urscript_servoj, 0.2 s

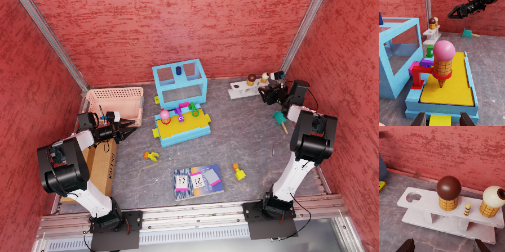R joints -20 114 69 18 -40 -15, 527 -390 145, 87 34 -35, 36 -93 -1, 51. L joints 16 102 53 -11 83 59, 359 233 151, 33 -94 -11, -94 -33 -1, 29. Camera -119 4 887, 53 -1 -85, -6 -100 -2
servoj([-0.3562, 1.9838, 1.2103, 0.3145, -0.6951, -0.2704]) # right
rq_move(109) # right
servoj([0.2854, 1.7738, 0.9257, -0.1947, 1.4455, 1.0382]) # left
rq_move(172) # left

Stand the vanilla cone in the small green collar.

servoj([-0.4293, 2.1941, 1.4316, 0.3089, -0.7577, -0.3128]) # right
rq_move(111) # right
rq_move(169) # left
